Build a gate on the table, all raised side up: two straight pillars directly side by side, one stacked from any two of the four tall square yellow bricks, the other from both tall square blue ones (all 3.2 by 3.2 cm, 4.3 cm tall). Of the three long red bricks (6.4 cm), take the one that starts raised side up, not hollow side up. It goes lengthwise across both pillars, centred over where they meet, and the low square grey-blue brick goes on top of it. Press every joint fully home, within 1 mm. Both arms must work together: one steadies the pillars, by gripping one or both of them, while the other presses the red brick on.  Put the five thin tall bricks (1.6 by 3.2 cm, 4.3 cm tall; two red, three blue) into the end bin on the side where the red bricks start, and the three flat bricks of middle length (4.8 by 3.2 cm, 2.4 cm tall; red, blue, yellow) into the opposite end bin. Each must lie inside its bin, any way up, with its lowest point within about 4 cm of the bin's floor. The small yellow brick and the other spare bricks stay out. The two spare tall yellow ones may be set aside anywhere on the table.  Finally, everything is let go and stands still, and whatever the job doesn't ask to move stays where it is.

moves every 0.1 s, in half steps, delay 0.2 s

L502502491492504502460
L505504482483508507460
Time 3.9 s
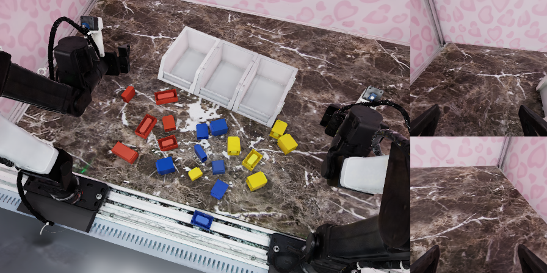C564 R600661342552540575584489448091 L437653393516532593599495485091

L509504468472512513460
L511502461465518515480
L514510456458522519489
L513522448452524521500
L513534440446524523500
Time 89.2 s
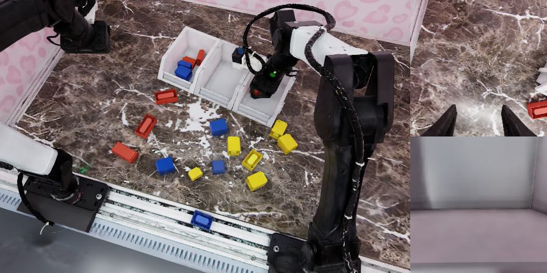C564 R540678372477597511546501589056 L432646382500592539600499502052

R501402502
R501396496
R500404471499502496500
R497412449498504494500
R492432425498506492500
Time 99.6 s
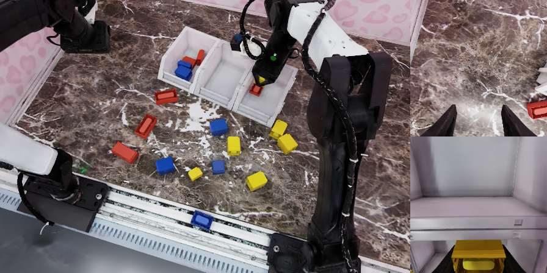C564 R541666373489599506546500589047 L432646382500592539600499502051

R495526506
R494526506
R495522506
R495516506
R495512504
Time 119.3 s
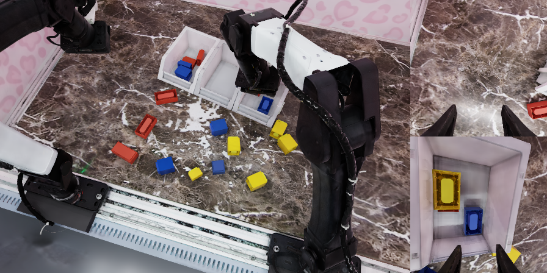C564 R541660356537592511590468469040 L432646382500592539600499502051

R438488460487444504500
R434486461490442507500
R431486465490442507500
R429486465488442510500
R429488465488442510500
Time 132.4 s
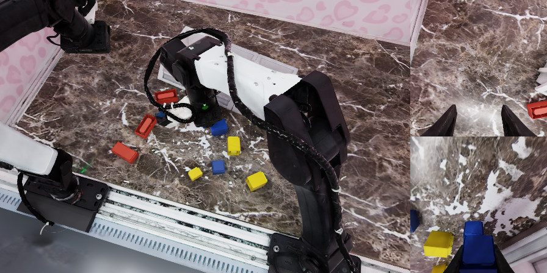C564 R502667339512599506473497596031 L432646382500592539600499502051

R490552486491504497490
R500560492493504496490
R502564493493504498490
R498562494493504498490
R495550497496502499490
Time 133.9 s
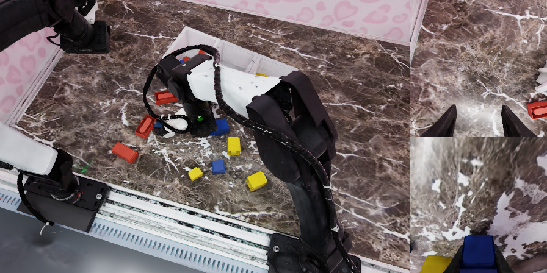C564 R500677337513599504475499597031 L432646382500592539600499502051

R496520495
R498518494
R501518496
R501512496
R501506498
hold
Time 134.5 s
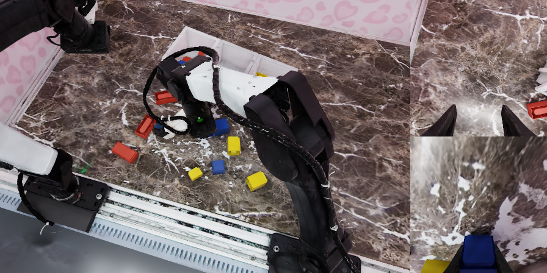C564 R500679337513599503474501597031 L432646382500592539600499502051

hold
R500500500499500498523
R500500500499500498523
R500500500500500500521
hold
R499496502
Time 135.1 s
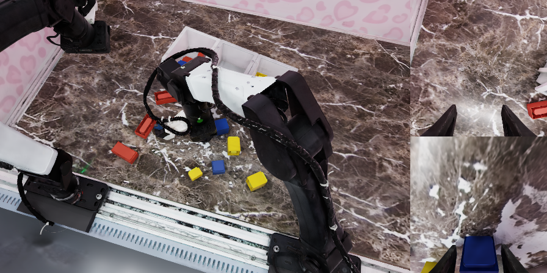C564 R500680337514599502474502597052 L432646382500592539600499502051

R499496502
R499496502
R510496505
R516496506
R519496507
R518494505
R518492505
R522492504
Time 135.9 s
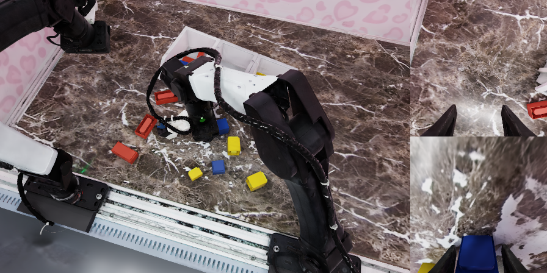C564 R502681338513599501475502597053 L432646382500592539600499502051

R526490503
R526490503501500498500
R521490500
R515490500
R512490498
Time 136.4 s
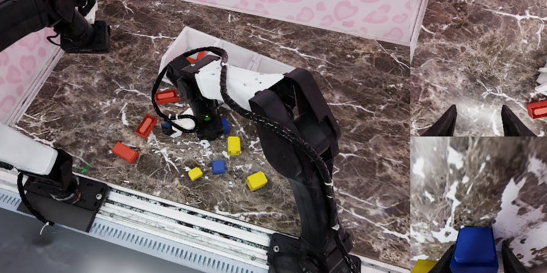C564 R505681339512599502475502597053 L432646382500592539600499502051

R510490499
R512490498
R512490498
R510490499
R506490500
R502492499
R499492498
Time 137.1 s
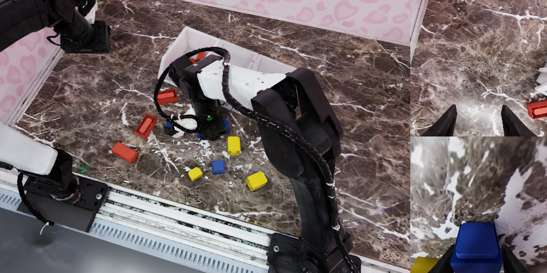C564 R506681339513599502475502597053 L432646382500592539600499502051

R498492501
R496494501
R496498501
R496498501
R496498501
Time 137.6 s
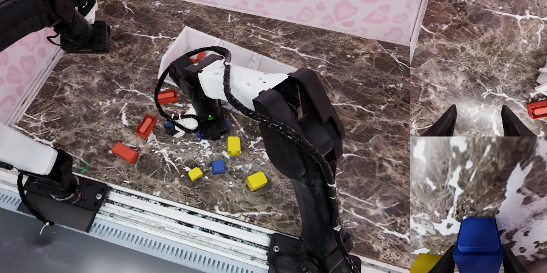C564 R507680339514599502475502597053 L432646382500592539600499502051

R496498501
R496498501
R496498501
R496498501
R496498501
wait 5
R500500500500502500475
R500500500500502500475
R500500500500502500486
hold
hold
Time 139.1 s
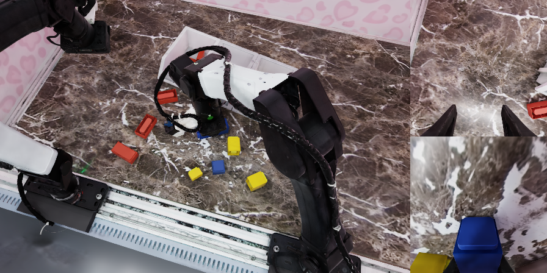C564 R506680339514599502475501597032 L432646382500592539600499502051

hold
R500486500500500500507
R498472499
R492452500500500506500
R489440497499502511500
R480440498497504524500
R473450494493504533500
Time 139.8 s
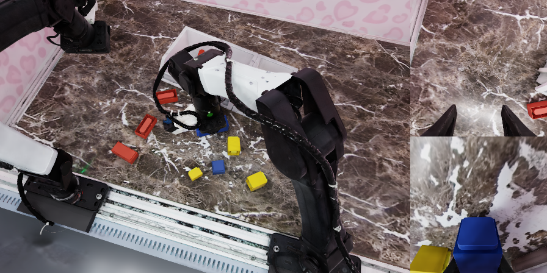C564 R506676340513599503475500597031 L432646382500592539600499502051

R467464493491504545500
R463474496490506549500
R460480498489504553500
R452486500492504557500
R446488502493502559500
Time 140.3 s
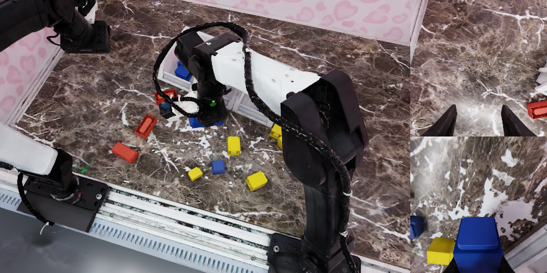C564 R502665339492600500479498598031 L432646382500592539600499502051

R443486505493502561500
R440484510496502564500
R440484510496504564500
R440482510497504566500
R437480513497504568500
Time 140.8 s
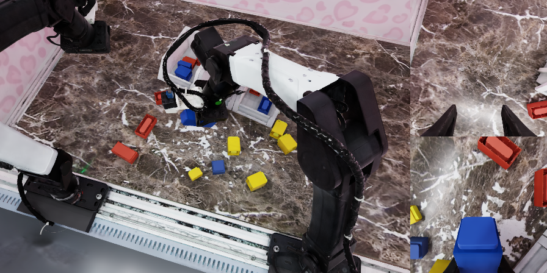C564 R496664338463593495483498599031 L432646382500592539600499502051

R438480515499506567500
R438478517499506567500
R438476517500506569500
R439474520501504571500
R441474520502504570500
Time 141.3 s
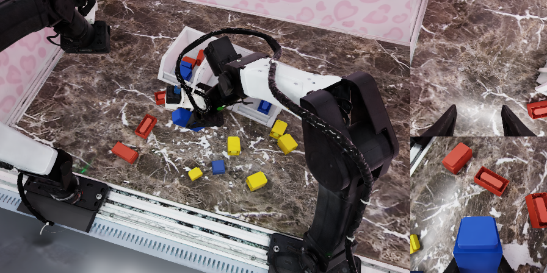C564 R488665338436576494489499599031 L432646382500592539600499502051

R444476521502504570500
R445484519501504571500
R447492518500502569500
R450502515499502567500
R454502514501502566500
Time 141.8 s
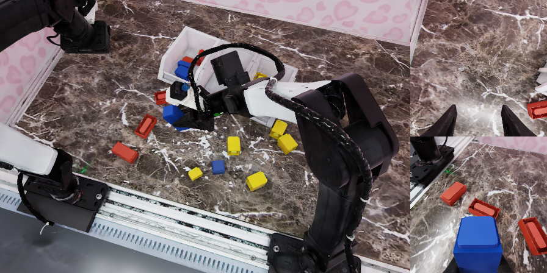C564 R480664339413550497496499600031 L432646382500592539600499502051

R462500512505500557500
R471494507508496548500
R480490502511496536500
R486492496512494526500
R491500492512494517500
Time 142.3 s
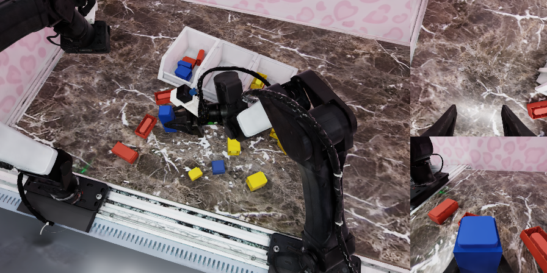C564 R474669342403524501502504600031 L432646382500592539600499502051

R495512489508494512500
R496520487507494510500
R496524487507494508500
R498518488506494506500
R497512489506494506500
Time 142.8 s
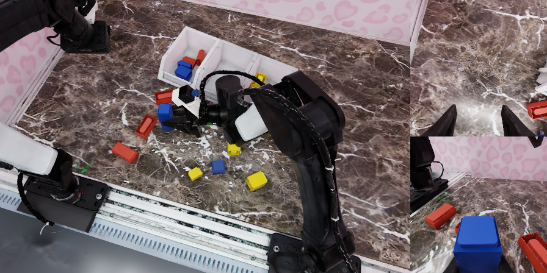C564 R473670343401517502502502600031 L432646382500592539600499502051

R497508489506494506500
R497508489506494506500
R497510489506494505500
R498510488506494505500
R497508490506496505500
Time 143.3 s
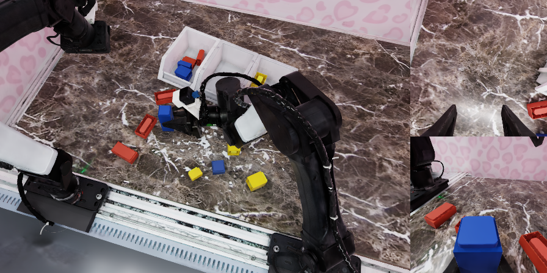C564 R473670343401516502502501600031 L432646382500592539600499502051

R498506492
R498506494
R499506496
R499506496
R499506496
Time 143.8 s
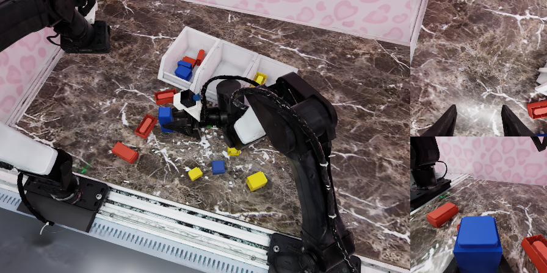C564 R473670342401513500500498600031 L432646382500592539600499502051

R501506498
R502506499
R502506499
R502506499
R502506499
R502506499
R502506499
R502506499498502499514
R502506499498502499513
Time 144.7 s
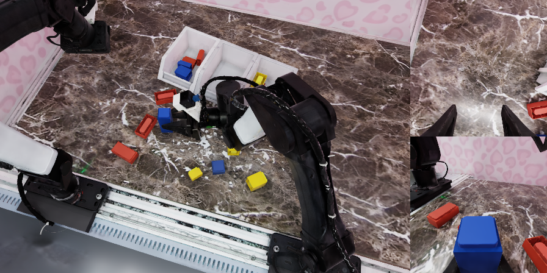C564 R473670342401513500499497600031 L432646382500592539600499502051

R501502502498500499507
R498490507
R496484507
R497482509506500505500
R496470507507500504500
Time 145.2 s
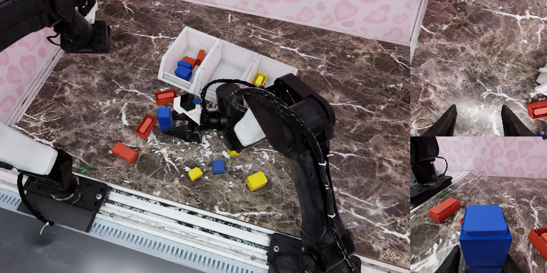C564 R473674341401515500500502600044 L432646382500592539600499502051

R497460505505500503500
R497448505505500503500
R497434505505500503500
R497442503507500502500
R498460501
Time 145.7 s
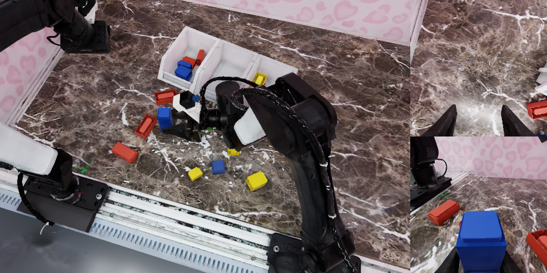C564 R473671341401515500500502600044 L432646382500592539600499502051

R499478498
R499486498
R500484500
R500484500
R500484500
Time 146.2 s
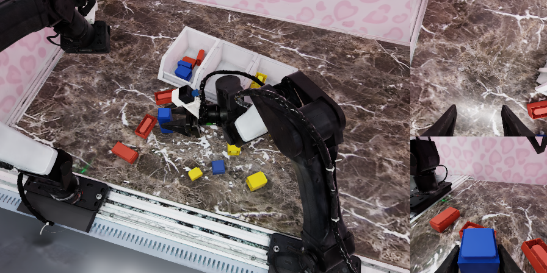C564 R473667342401515500500501600044 L432646382500592539600499502051

R499492498
hold
hold
hold
hold
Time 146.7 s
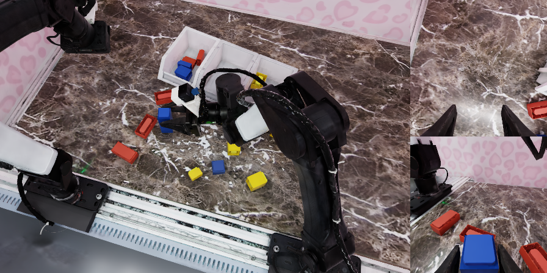C564 R473665342401514500500500600044 L432646382500592539600499502051

hold
R501500502500500500484
R500500500500500500484
R500500500500500500492
hold
hold
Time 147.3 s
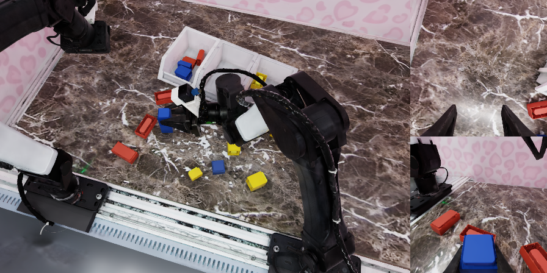C564 R473665342401514500500499600032 L432646382500592539600499502051

hold
R500506500498500499500
R502512499495500497500
R502516499495502497500
R501522498493502496500
R503528497490502495500
R503532497490502495500
R503532497490502495500
R503532497490502495500
R503530495490502495500
R503532495490502495500
R503530495490500495500
R503530495490500495500
R503530495490500495500
R503530495490500495500
R503528495490500495500
R503526495490500495500
R503520495491502497500
R503520495491502497500
R503520495493502496500
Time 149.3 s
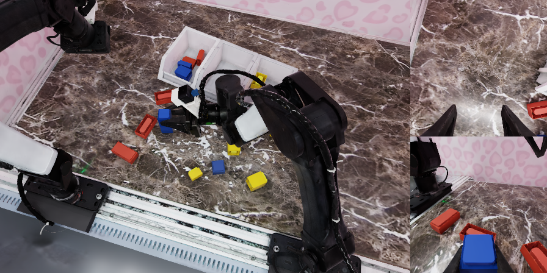C564 R473666342401514500500500600032 L432646382500592539600499502051

R503520497492502494500
R503520495492502494500
R503520495490502495500
R503520497490502495500
R503518497492502494500
R503518497492502494500
R503520497492502494500
R503518497493502496523
R503518497493502496523
R502502499498500499514
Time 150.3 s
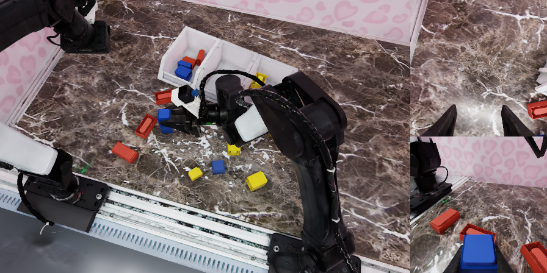C564 R473667342401515500501501600036 L432646382500592539600499502051

R493456511515498508500
R491450513516498510500
R491452513516498510500
R498442513518496511500
R502436514521496513500
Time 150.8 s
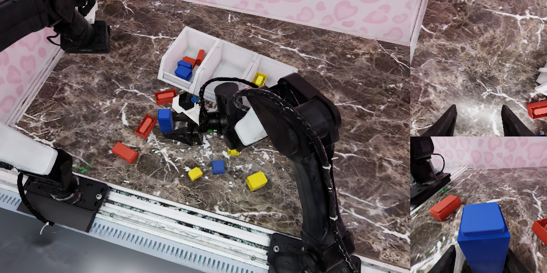C564 R474675340402521500503510599054 L432646382500592539600499502051

R524442510521496513500
R545454505517496509500
R565468501512496507500
R579476499507498504500
R571484493499504498500
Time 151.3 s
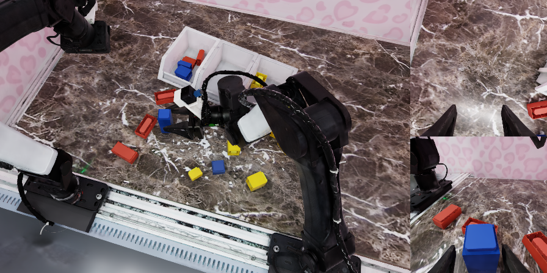C564 R476667341401517501501503600054 L432646382500592539600499502051

R558492485491508490500
R544498480485516484500
R538502482478522477500
R538510488473530473500
R539516492470534469500
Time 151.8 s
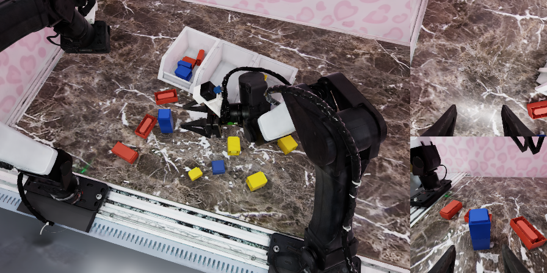C564 R487663340402521506508506600054 L432646382500592539600499502051

R539522492467536468500
R538526488463538467500
R540528488463538467500
R539528484461538468500
R538528482461538468500
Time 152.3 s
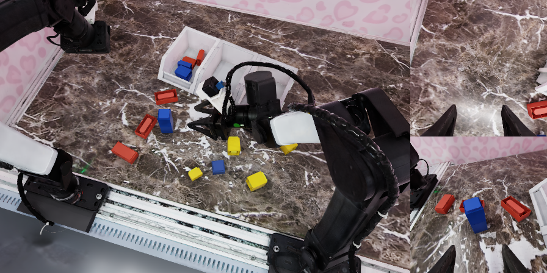C564 R493661339410539521529517594054 L432646382500592539600499502051

R540528482460538466500
R540528480460538466500
R540524482461538468500
R538518486465540469500
R539512490467540468500
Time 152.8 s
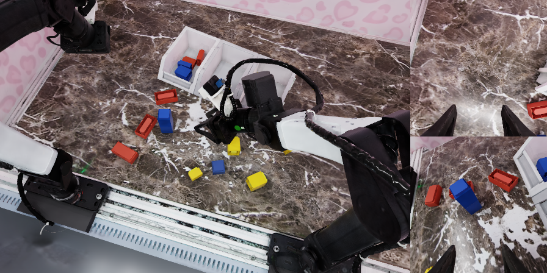C564 R499663336425560528553528580054 L432646382500592539600499502051

R539510490467540468500
R541510490467540468500
R542510487465540469500
R543510483465538469500
R543508483467538468500
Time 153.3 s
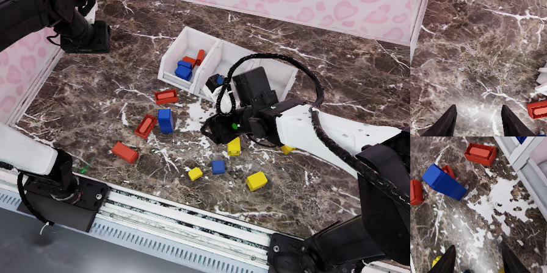C564 R505664334445578530574529560054 L432646382500592539600499502051

R544510480467538466500
R544514478465540467500
R545518476464540465500
R547526475462540464500
R548526471460538464500
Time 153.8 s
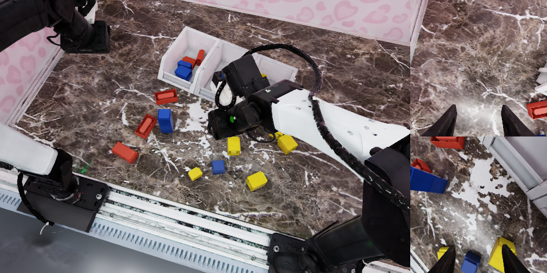C564 R510662332465590525589524538054 L432646382500592539600499502051

R548524471462538464500
R546522472462536465500
R538520474470528471500
R532526476477520478500
R527530477482514481500
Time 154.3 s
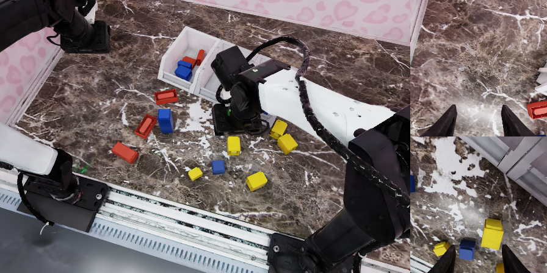C564 R516663330486598512598512514054 L432646382500592539600499502051

R520534483485512484500
R517534488485510486500
R516534491487510485500
R515526493490508488500
R513522494491506490500
